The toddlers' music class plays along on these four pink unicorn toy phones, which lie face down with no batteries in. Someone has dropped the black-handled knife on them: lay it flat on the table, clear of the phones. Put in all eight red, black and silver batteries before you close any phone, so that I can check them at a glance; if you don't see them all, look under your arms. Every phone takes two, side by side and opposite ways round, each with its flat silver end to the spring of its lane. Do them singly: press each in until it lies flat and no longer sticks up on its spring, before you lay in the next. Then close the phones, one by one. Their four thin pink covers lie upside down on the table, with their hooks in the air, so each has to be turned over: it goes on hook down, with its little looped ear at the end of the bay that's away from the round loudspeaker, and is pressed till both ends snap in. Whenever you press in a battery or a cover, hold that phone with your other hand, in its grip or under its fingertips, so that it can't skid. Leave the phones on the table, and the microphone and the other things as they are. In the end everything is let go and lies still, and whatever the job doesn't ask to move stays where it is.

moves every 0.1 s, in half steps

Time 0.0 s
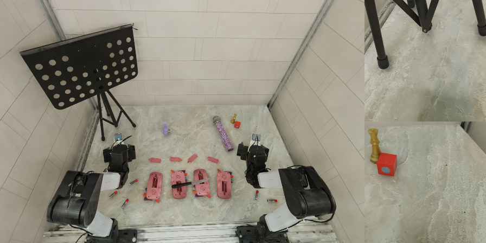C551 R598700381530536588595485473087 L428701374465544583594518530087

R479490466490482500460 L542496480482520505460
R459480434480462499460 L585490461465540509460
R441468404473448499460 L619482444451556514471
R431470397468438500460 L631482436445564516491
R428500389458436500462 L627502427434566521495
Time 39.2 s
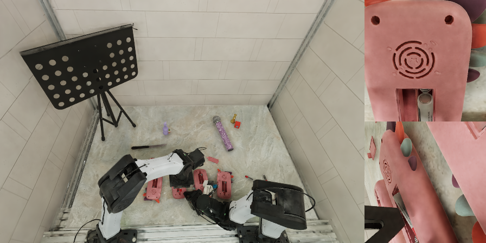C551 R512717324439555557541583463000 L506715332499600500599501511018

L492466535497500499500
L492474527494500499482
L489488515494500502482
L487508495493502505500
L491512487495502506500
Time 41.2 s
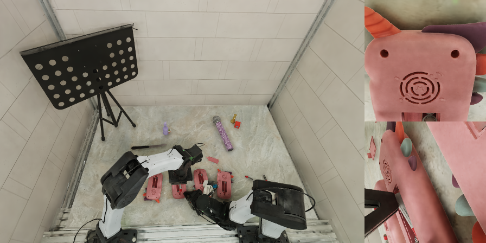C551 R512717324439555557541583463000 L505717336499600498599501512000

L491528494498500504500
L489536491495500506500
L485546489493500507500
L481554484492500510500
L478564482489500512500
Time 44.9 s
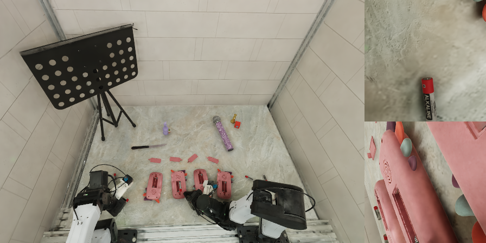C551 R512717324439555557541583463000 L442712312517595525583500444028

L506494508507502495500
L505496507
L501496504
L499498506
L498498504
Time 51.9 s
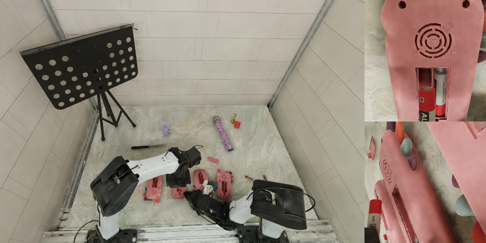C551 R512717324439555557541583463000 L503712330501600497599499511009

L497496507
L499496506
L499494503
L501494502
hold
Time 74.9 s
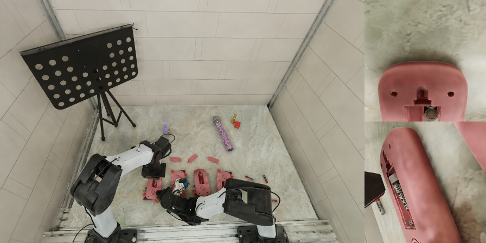C551 R480717326439558554543581462000 L476715341499600498600501495000

R506512498 L500520500
R506512498 L501514502
R506512498 L501508502
R506512498 L498514497498500501500
R506512498 L497522492497500502500
R506512498 L495530489494500502500
R506512498 L493538486492500503500
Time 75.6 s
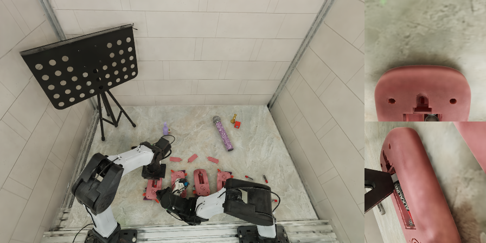C551 R480717326439558554543581462000 L476717341499600498600501495000

R506512498 L489544481489500505500
R506512498 L487552477488498508500
R506512498 L500500500500500500500
R506512498 L500500500
R506512498 L500498500
R506512498
R506512498 L500480500
R506512498 L500460500
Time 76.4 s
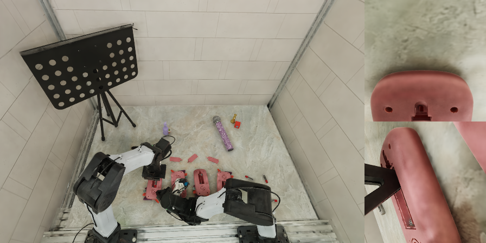C551 R480717326439558554543581462000 L476718341499600497600501495000

R506512498 L501450502
R506512498 L499446503
R506512498 L482448503508496497500
R506512498 L464450501511494498500
R508512497 L436456503517488496528
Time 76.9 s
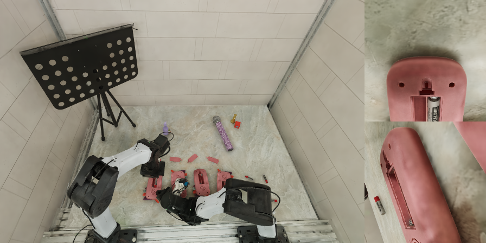C551 R480717326439558554543581462000 L474711341501600500600499496005

R506512498 L412466500520482498528
R506512498 L388476500524476500518
R506512498 L379478508531472503500
R506512498 L370478517538468505500
R506512498 L368480520540466509500
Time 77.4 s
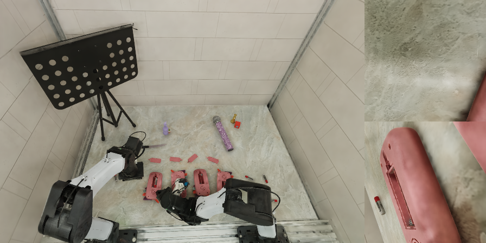C551 R480717326439558554543581462000 L451708339500599512598498517028

R506512498 L374486521537468511500
R506512498 L381494524534472513500
R506512498 L399510523528480512500
R508512497 L411524523524486513500
R508512497 L445514523520494511500
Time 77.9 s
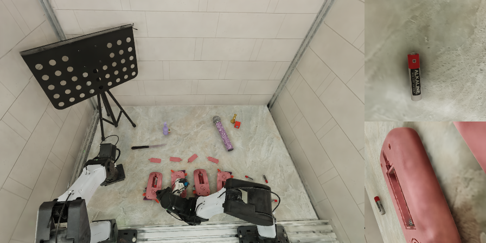C551 R480717326439558554543581462000 L429712338491597523593500536028

R506512498 L470500528517500507500
R506512498 L488490528515502507500
R506512498 L490490521511502505500
R506512498 L493492515508500504500
R506512498 L494494512507500503500
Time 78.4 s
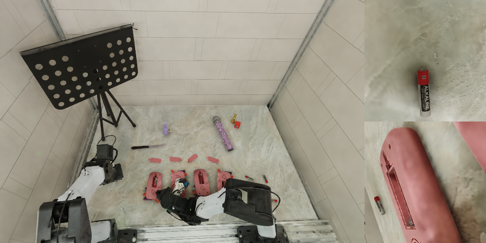C551 R480717326439558554543581462000 L428712341490595528594500535028

R506512498 L494494509507500503500
R506512498 L495496506
R506512498 L497496502
R506512498 L497496499
R506512498 L497496499
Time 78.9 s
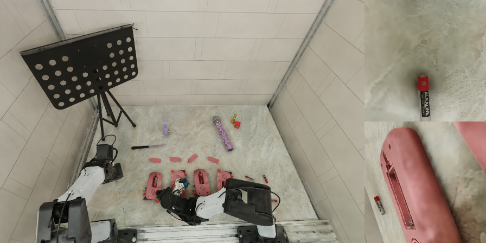C551 R480717326439558554543581462000 L427712342489595530594500535028

R506512498
R506512498
R508512497
R506512498
R506512498 L500518500500492500500
R506512498 L498536501500486500500
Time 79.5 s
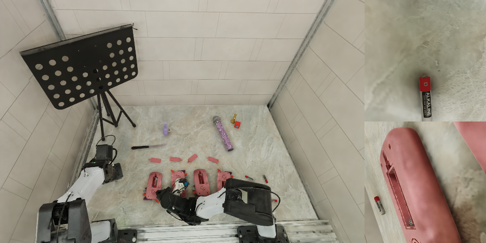C551 R480717326439558554543581462000 L427712341488594531593500536028

R506512498 L498550501498486501500
R506512498 L497556507500490500500
R506512498 L500544510502494499500
R506512498 L500530514
R506512498 L500522514
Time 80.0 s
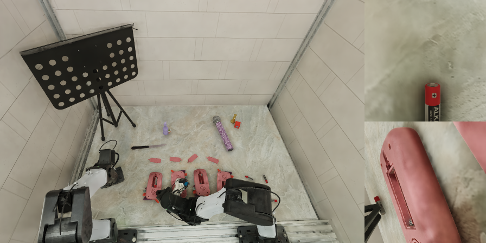C551 R480717326439558554543581462000 L426721341486595529592501540028

R506512498 L501522509
R506512498 L502520503
R506512498 L504514502
R506512498 L502508503
R506512498 L502506503
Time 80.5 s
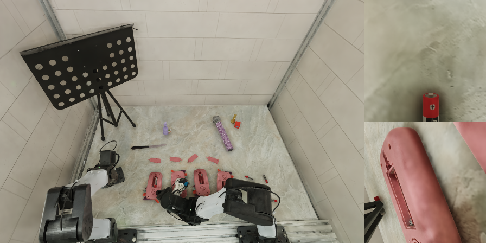C551 R480717326439558554543581462000 L426722342486594531592500540028

R506512498 L503508501
R506512498 L503508498
R506512498 L502506499
R508512497 L502506499
R506512498 L502506499497498499473
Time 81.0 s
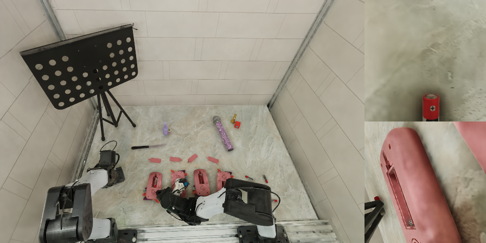C551 R480717326439558554543581462000 L426723342486594530591500541028

R506512498 L502506499497498499473
R506512498 L505506497496500498490
R508512497 L507504495496500498492
R506512498 L507504495496500498492
R506512498 L507504495496502498492
